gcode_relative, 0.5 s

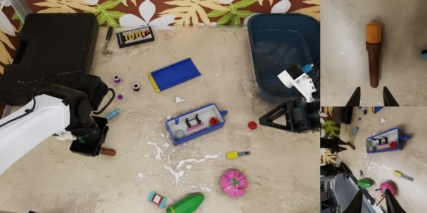R 261 -199 183, 12 75 -65, 26 -66 -71, 35. L 236 228 55, -4 -2 -100, 98 -19 -4, 34. Camera 18 24 703, 47 5 -88, 3 -100 -4

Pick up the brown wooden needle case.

T1 G91 G1 X0.0 Y0.0 Z0.0 A0.0 B0.0 C0.0 S34.1
T2 G91 G1 X-0.6 Y0.3 Z-0.5 A0.0 B0.3 C0.1 S34.5
